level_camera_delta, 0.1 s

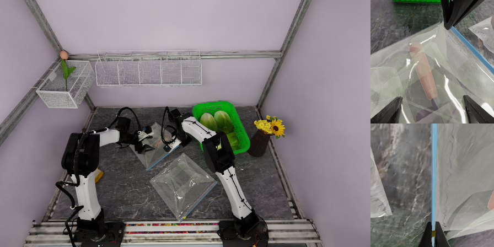R -34 860 555, -11 99 11, -68 -15 72, 6. L -200 848 555, 76 62 20, 24 1 -97, 77. Camera 894, -1 77 63, 100 1 0

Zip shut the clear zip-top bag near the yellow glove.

R497495500501500501497 L497510496497499503501
